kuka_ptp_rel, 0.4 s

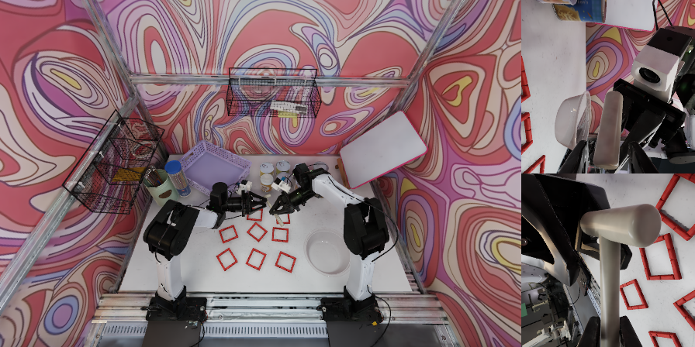R joints 21 114 89 -63 -57 -1, 310 -39 146, -26 79 -55, 24 -50 -83, 13. L joints -22 114 50 54 62 -85, 351 3 147, 10 -99 -8, 6 -7 100, 33. Camera -101 17 896, 63 0 -78, 0 -100 1

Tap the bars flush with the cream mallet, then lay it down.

R: PTP_REL {A1 1.87, A2 0.65, A3 3.81, A4 -3.37, A5 5.57, A6 -1.02}
R: GRIP(0.0)
L: PTP_REL {A1 0.45, A2 -11.26, A3 4.31, A4 -34.88, A5 -9.71, A6 12.47}
L: GRIP(33.6)
